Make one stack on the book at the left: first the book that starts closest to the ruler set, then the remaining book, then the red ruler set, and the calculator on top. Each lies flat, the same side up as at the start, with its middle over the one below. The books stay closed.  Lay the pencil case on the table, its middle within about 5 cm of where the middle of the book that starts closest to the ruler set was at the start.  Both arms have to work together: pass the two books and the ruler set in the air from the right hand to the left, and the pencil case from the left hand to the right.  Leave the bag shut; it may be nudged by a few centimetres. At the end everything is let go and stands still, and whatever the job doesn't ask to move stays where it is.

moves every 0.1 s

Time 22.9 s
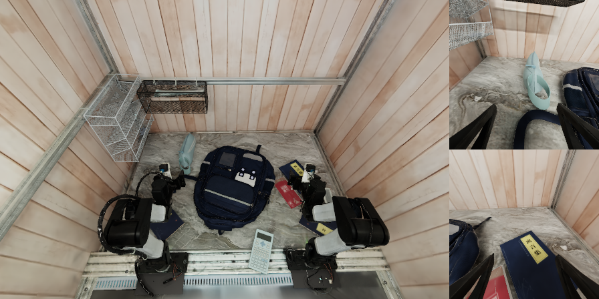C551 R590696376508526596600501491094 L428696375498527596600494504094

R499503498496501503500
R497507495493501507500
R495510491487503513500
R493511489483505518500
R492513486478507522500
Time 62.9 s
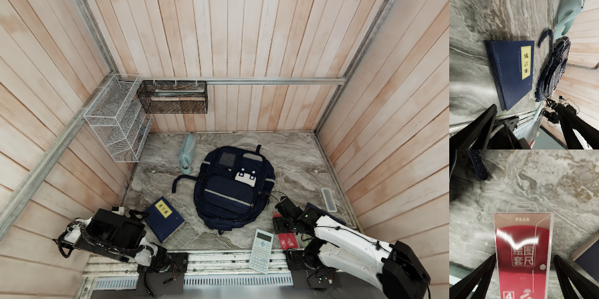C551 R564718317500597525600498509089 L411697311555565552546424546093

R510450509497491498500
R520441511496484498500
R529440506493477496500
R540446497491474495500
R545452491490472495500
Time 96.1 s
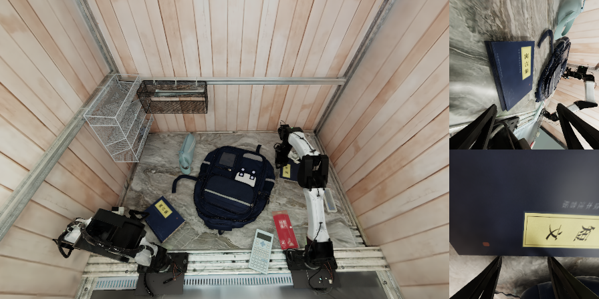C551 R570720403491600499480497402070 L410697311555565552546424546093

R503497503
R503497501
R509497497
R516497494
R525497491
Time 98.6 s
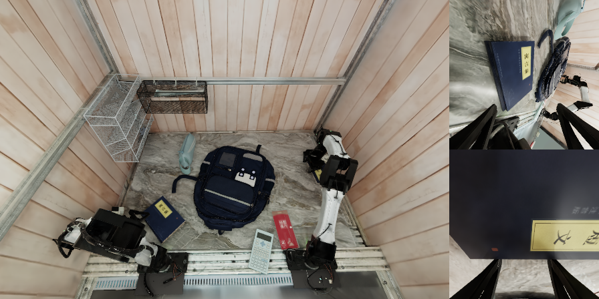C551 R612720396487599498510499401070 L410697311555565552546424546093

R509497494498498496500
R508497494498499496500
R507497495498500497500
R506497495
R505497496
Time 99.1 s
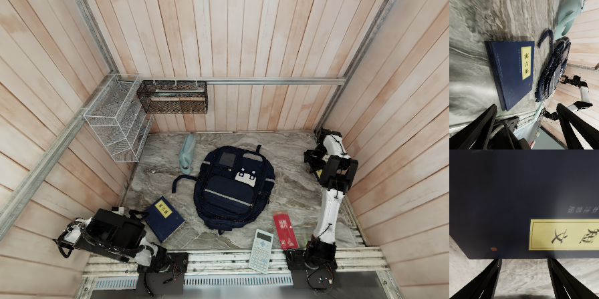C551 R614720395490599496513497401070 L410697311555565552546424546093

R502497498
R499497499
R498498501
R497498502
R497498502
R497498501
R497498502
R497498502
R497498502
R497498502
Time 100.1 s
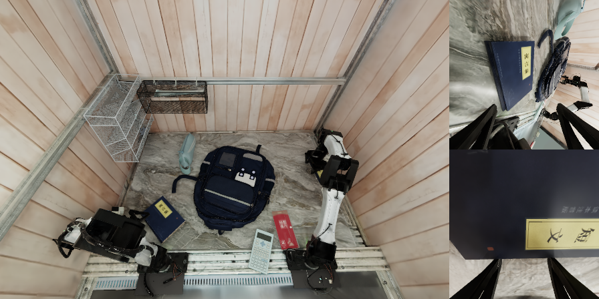C551 R615719394492600495512496401070 L410697311555565552546424546093

R490489501501500501524
R483481500501501501524
R484467500503493496513
R486454501504485490500
R490437499506474483500
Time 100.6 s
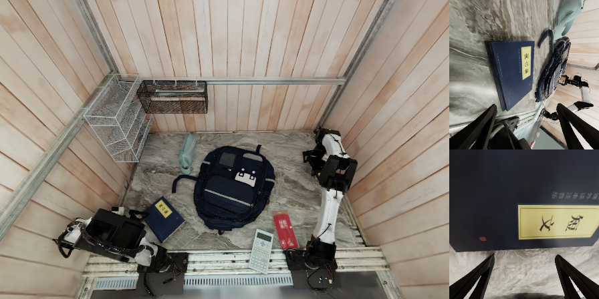C551 R612716392495599490516491402093 L410697311555565552546424546093

R498424498508466477500
R507420497509461474500
R513425492507459472500
R518437490505458471500
R520446491504457470500
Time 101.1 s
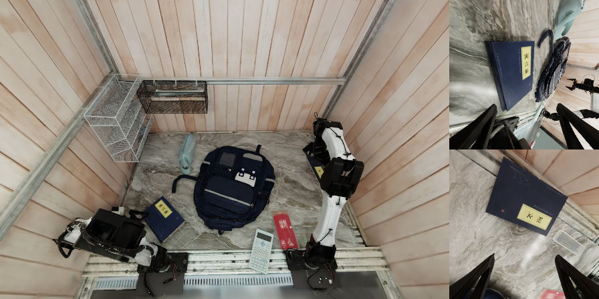C551 R614694387525597498555484418093 L410697311555565552546424546093

R523450496506456470500
R525450501508456469500
R527452504510456469500
R528454506511456469500
R530458508512456469500
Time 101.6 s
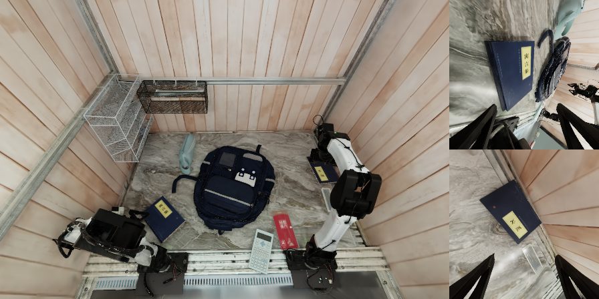C551 R622685379548586516582463455093 L410697311555565552546424546093

R533460510513456468500
R533463512514456467500
R531464514515455467500
R528467517515453467500
R526468519516452467500
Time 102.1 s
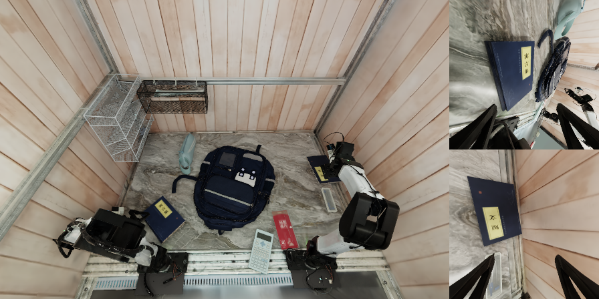C551 R635687371554573542581442496093 L410697311555565552546424546093

R523471520517451467500
R520473521518450466500
R516477521518448464500
R512479521519447463500
R509487522519447462500
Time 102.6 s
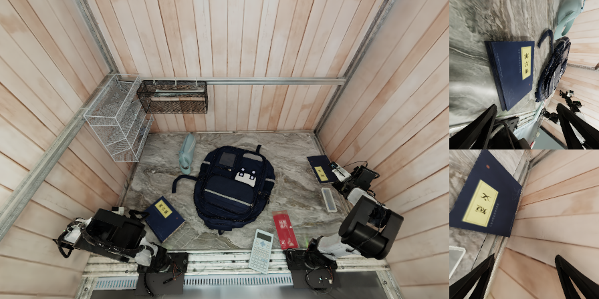C551 R646695368541558570560425528093 L410697311555565552546424546093

R505498521518446461500
R499503519517449462500
R495502518517452463500
R491494518517462468500
R490491517516472474500
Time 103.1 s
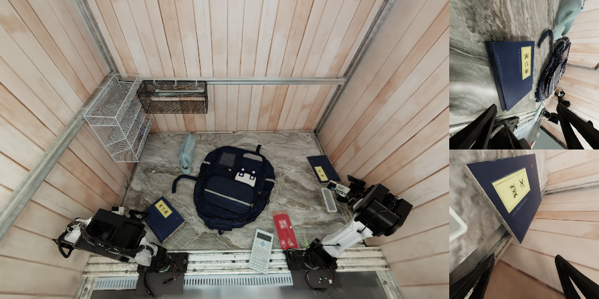C551 R649711369516546587525413542093 L410697311555565552546424546093

R491480516515481479500
R493475513513487484500
R493478510510490488500
R493479508509492491500
R494481507508493492500
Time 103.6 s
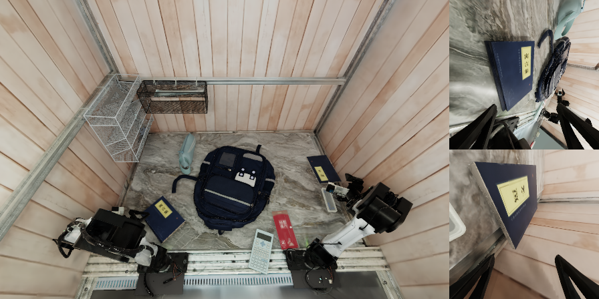C551 R648709371511539591513408538093 L410697311555565552546424546093

R494482507508494492500
R495484506507495493500
R497487504505496495500
R499490503504498496500
R500493502502499498500
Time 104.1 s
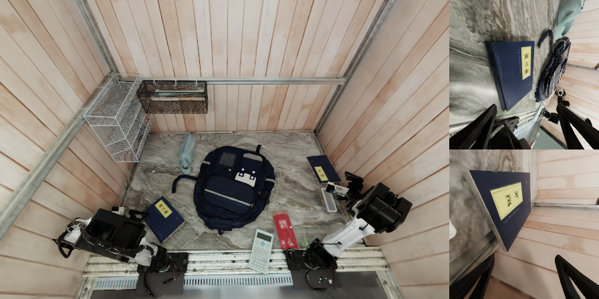C551 R647706372509533594506406533093 L410697311555565552546424546093

R501496501
R501498500
R501498500
R501498500
R501498500
hold
hold
R501499500
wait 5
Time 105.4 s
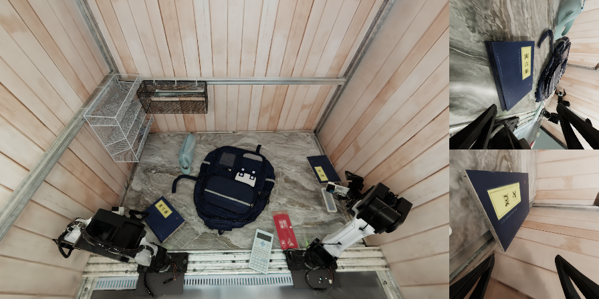C551 R647705372508533594506406532093 L410697311555565552546424546093

hold
R503507501499502501500
R505514503498502502500
R506520504497503503500
R507525505497503505500
R505521507497502504500
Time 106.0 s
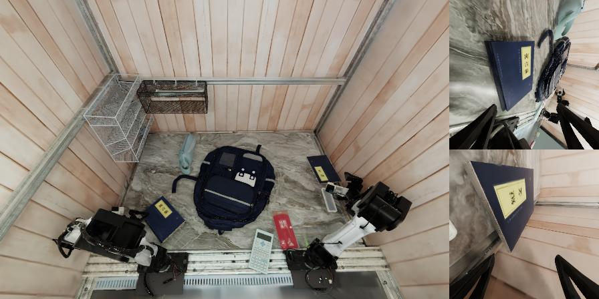C551 R648709372510535593508407535092 L410697311555565552546424546093

R504514509499500502500
R501513513499499502500
R500514517499497502500
R500513520500497501500
R500512521500497501500
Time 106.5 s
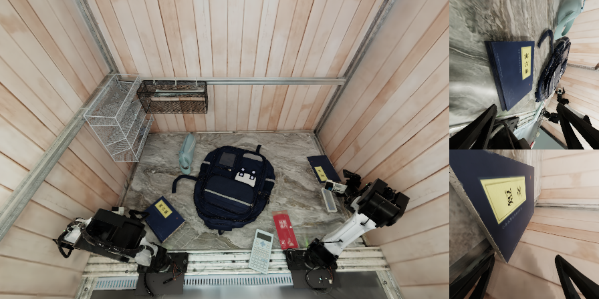C551 R648710378507535593506406535092 L410697311555565552546424546093

R499512519500497501500
R500510518500497501500
R501510512
R500510507
R499512503
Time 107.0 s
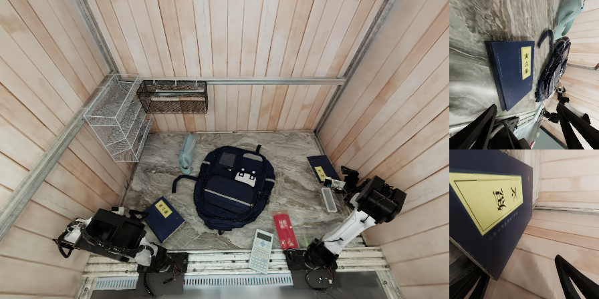C551 R648710383505534594504406534092 L410697311555565552546424546093

R499512502
R499512502
R499512502
R499510501
R499509500
R498509498
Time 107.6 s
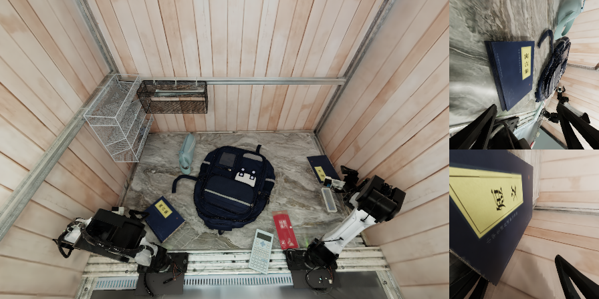C551 R649711384505533594504406533092 L410697311555565552546424546093

R498509498498500502500
R498509497498500502500
R498509497498500502500
R498509497497500503500
R498509497497500503500
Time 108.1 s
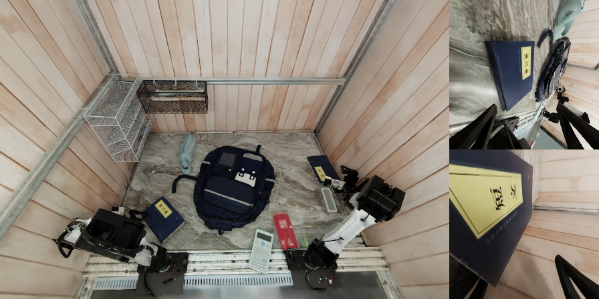C551 R649711384505532595503405532092 L410697311555565552546424546093

R498509497497500503500
R497509497497500503500
R497505497498500502460
R497501497498500502460
R499491499501500499460
R501478502504500496460
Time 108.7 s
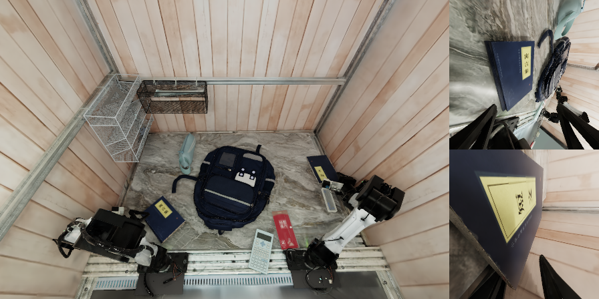C551 R647717382503540592511409539035 L410697311555565552546424546093

R502472503505500495460
R505464506507499492474
R504466506506499493483
R501477503503499496486
R499486500500500498489
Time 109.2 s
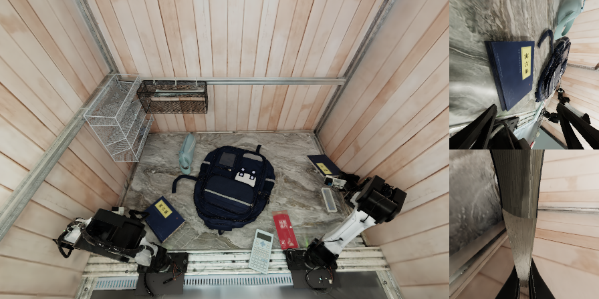C551 R649708384504532595506406532010 L410697311555565552546424546093

R498490498498500499491
R498492498498500499491
R498492498498500499491
R498493498
R498493498
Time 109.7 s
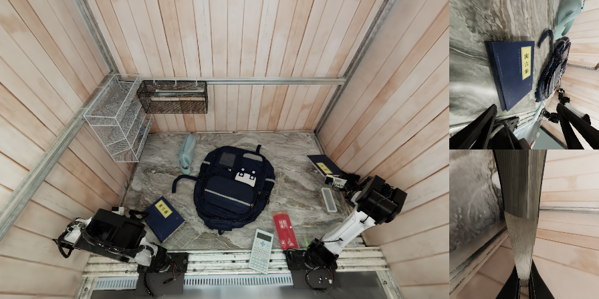C551 R649708384504533594507406533009 L410697311555565552546424546093

R498493498
R498493498
R498494498
R498495499
R498496500
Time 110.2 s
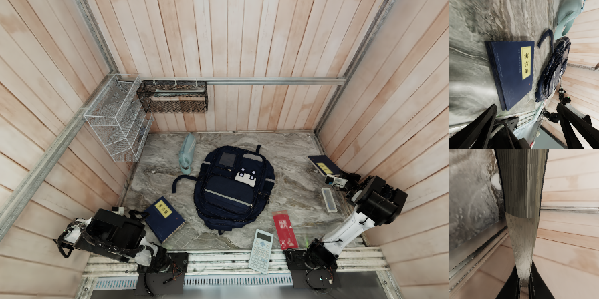C551 R648707384504535594507407535009 L410697311555565552546424546093

R499497500
R499498500
R499498500
R499498500
hold
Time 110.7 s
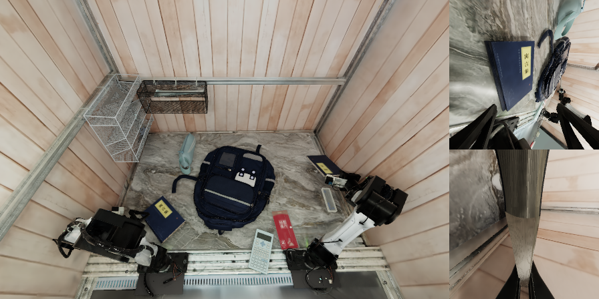C551 R648707384504535594506406535009 L410697311555565552546424546093

hold
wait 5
R497487501 L503499510
R495475501 L506499519
R486462501502497500492 L512498534
R478453504505495499492 L514496544502497500500
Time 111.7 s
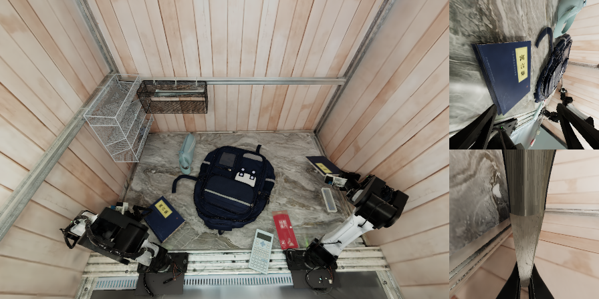C551 R645704382502538592508408538009 L414697316557566549549425545093

R461445507510489499492 L517494551503495499500
R448438510514484499492 L516493554504493497500
R434439512517481500492 L517491555504492496500
R426441513519479501492 L518490556505491495500
R423448513520480501492 L521486555507491495500
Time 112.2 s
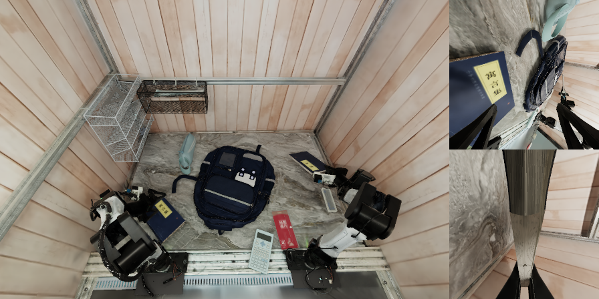C551 R619694383482533592504406535009 L425695334559565548548424544093

R424449513521481501492 L523483555508492494500
R426448514522484500492 L526479555510492493500
R427446515522485500492 L529477555511493492500
R428446515523488500492 L534472554513493491500
R431448516522491501492 L537467554515493490500
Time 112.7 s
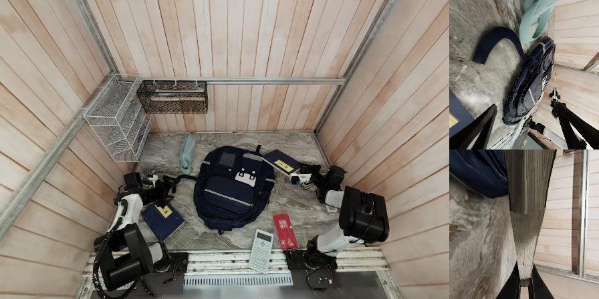C551 R583690384456525586500404528009 L441691349563557552539418542093

R432450516521494501492 L540462552517493489500
R433450518521496502492 L541458551519492489500
R434449519521498503492 L542453548521491488500
R434451519521499505492 L543449547524491487500
R435454522519501506492 L545444544526490485500
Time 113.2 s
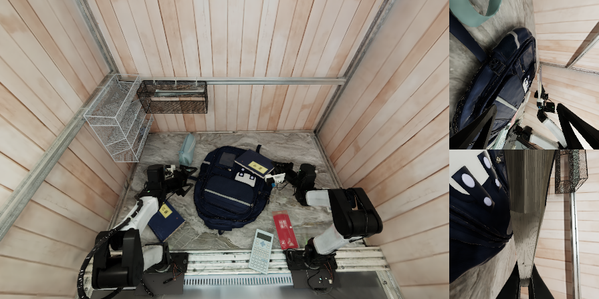C551 R549688383442521579494403522009 L462683361570541558527409533093

R434453526519502507492 L546441543527490483500
R436446529520504508492 L543440539527490482500
R438442529521505510492 L539437535528490481500
R453443527519506511492 L528440529527490483500
R466445525518506512492 L520442524525491484500
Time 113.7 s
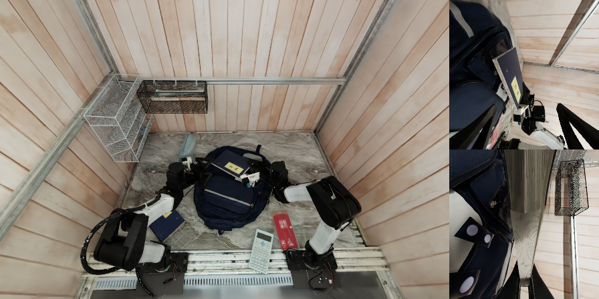C551 R521688385437520575489402517009 L480675369573521565511403519093

R485447523517507512492 L508448519522492487500
R496448521516507512492 L501454514519493490500
R501449519515506512492 L498459511516495493500
R500449517515505512492 L498463508515496494500
R499448516515504513492 L499466507514497495500
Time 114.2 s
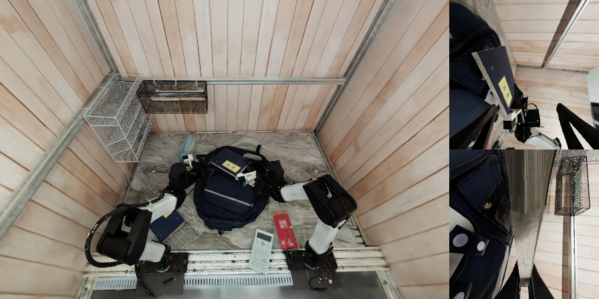C551 R519687387440519578489402516009 L481671372570513570506401513093

R498448516515503513492 L499466507514497495500
R498452514515503512492 L500469506513498495500
R499460509513502510492 L501472504511498496500
R500471505511501507492 L501477503509499497500
R500479502508500505492 L501484501506500498500
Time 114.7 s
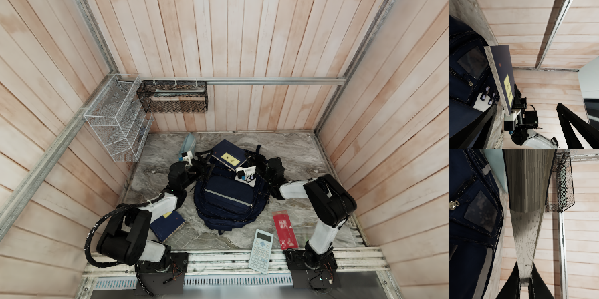C551 R518678391441508580497400509009 L481665374569505572502400505093

R500484501507500503492 L500490501504500499500
R500487501505500502492 L500496500
R500491500504500501492
R501495500
hold
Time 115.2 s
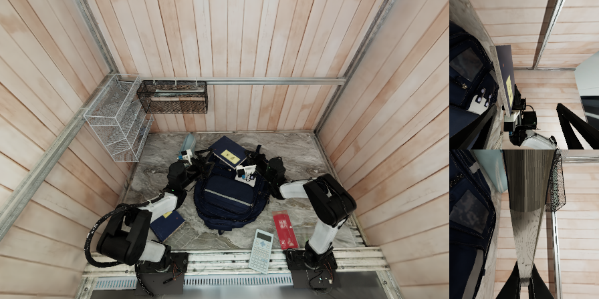C551 R518675391441503581500400503009 L481663374569502572501400501093

hold
hold
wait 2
L503511502
L507521503
L514529509
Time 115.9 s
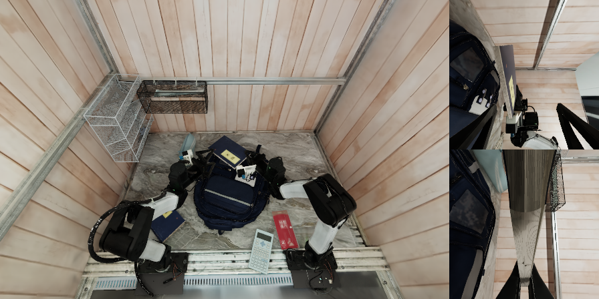C551 R518674391441502581500400503009 L483666375569503572501400502093

L520532513
L523524518
L525511524503499499500
L523497525505498498500
L520493522505498498500
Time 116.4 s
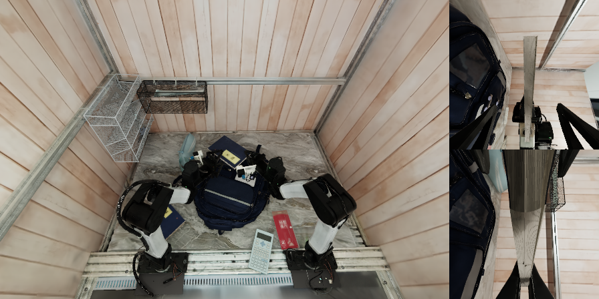C551 R518674391441502581500400503009 L493675383570504571502400504093

L511496513503498499500
L504500507
L500502502
L500502501
L501503501
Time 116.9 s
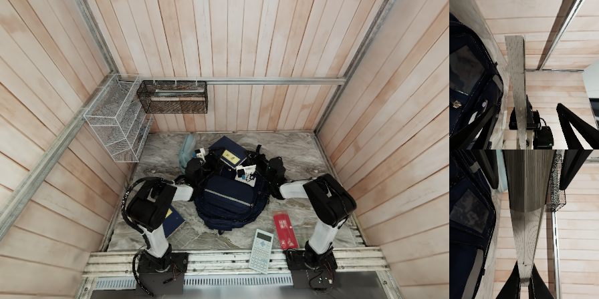C551 R518675391441503581500400503009 L494674385569503572502400502093

L501503500
L501502500
hold
hold
hold
